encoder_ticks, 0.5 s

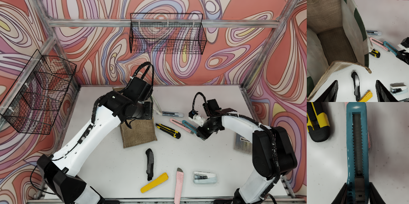R joints 15 101 65 -40 -8 -28, 344 -192 57, 19 20 -96, 69 -72 -1, 34. L joints -35 89 98 -67 -8 -29, 319 101 285, 51 -20 -84, -11 -98 16, 58. Camera -117 60 888, 63 0 -77, 0 -100 0
2215,3194,2785,1590,1960,1728,34,1644,3059,3166,1288,1956,1715,58

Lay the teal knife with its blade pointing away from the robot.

2135,3292,2929,1567,1986,1835,0,1554,3031,3056,1223,1929,1599,58
